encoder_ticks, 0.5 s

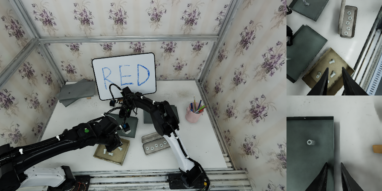R joints 35 139 110 -39 -22 -39, 405 69 23, 8 52 -85, 98 -17 -1, 27. L joints -55 73 51 -40 6 8, 167 49 123, 21 -43 -88, -89 -46 1, 28. Camera -146 -66 863, 65 -2 -76, -2 -100 0
2442,3631,3299,1604,1801,1601,27,1427,2875,2631,1592,2112,2136,28

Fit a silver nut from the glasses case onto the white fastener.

2408,3557,3321,1443,1807,1556,28,1378,2950,2714,1537,2068,2113,27
